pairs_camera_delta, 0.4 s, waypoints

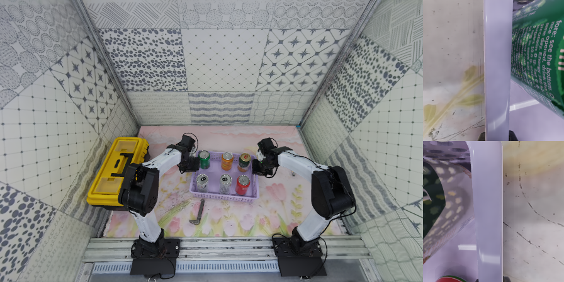R 232 168 922, -24 47 85, 96 24 14, 10. L -87 152 933, 28 44 85, 96 -9 -27, 10. Camera 888, 0 -63 -78

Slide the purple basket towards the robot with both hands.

R: position x=-6 y=-5 z=-21 rotation rx=+4.2 ry=-1.0 rz=+1.0 grip=-10 | L: position x=+4 y=-3 z=-24 rotation rx=+4.4 ry=+0.7 rz=-1.4 grip=-10
